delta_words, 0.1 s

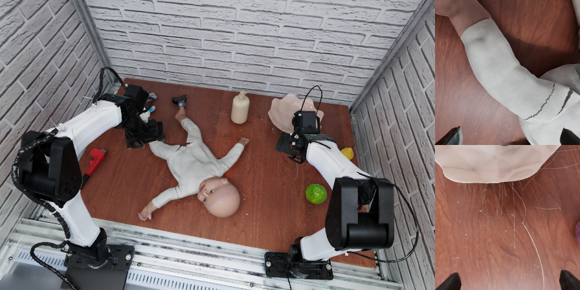R 292 735 480, 16 85 51, 92 5 -38, 78. L -220 727 496, 22 96 16, 96 -25 16, 78. Camera 846, 2 83 56, 100 -2 0

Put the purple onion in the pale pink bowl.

R right 44 down 2 near 13 cw 7 tipright 2 close 1 L left 22 up 1 away 18 tipnear 5 ccw 11 tipleft 5 open 1
